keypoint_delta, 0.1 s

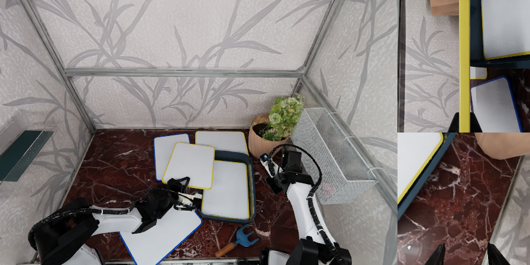R 341 737 429, 14 85 51, 83 -38 40, 43. L -35 742 424, 53 25 81, -7 96 -26, 6. Camera 888, 2 73 69, 100 -2 0

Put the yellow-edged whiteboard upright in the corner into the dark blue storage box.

R500500500496502498504498502 L539491490496483509493493505
